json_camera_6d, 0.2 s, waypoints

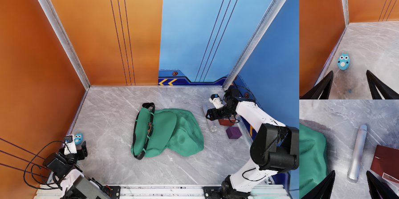R 393 103 822, -14 34 93, 97 -14 19, 73. L -403 249 732, -22 -40 89, 97 -9 20, 76. Camera 793, 0 -65 -76
{"right": {"position": [0.393, 0.103, 0.822], "rotation": [-0.192, -0.932, 0.308, 0.972, -0.137, 0.192], "gripper": 0.073}, "left": {"position": [-0.403, 0.249, 0.732], "rotation": [-0.004, -0.913, -0.407, 0.975, -0.095, 0.202], "gripper": 0.076}}

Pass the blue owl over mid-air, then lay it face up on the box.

{"right": {"position": [0.373, 0.098, 0.801], "rotation": [-0.318, -0.940, 0.123, 0.912, -0.268, 0.312], "gripper": 0.074}, "left": {"position": [-0.428, 0.267, 0.730], "rotation": [0.011, -0.915, -0.403, 0.982, -0.066, 0.176], "gripper": 0.075}}
